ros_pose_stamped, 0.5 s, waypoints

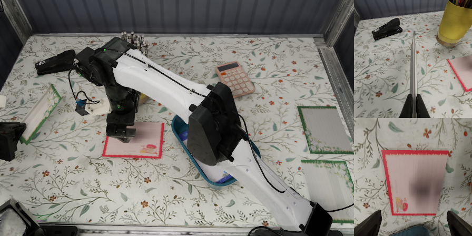R 285 111 83, 2 3 -100, 100 -1 2, 88. L 234 359 143, 83 -23 -50, -26 -97 1, 4. Camera -129 -41 704, 57 3 -82, 2 -100 -2
right_pose: {position: {x: 0.2846, y: 0.1108, z: 0.0829}, orientation: {x: -0.710, y: -0.704, z: -0.019, w: 0.002}}
right_gripper: {position: 0.0882}
left_pose: {position: {x: 0.2342, y: 0.3588, z: 0.1428}, orientation: {x: 0.860, y: -0.111, z: 0.493, w: 0.068}}
left_gripper: {position: 0.0037}

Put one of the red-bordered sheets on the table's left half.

right_pose: {position: {x: 0.2834, y: 0.1080, z: 0.0928}, orientation: {x: -0.710, y: -0.703, z: -0.019, w: 0.001}}
right_gripper: {position: 0.0892}
left_pose: {position: {x: 0.2340, y: 0.3586, z: 0.1426}, orientation: {x: 0.861, y: -0.111, z: 0.492, w: 0.069}}
left_gripper: {position: 0.0000}
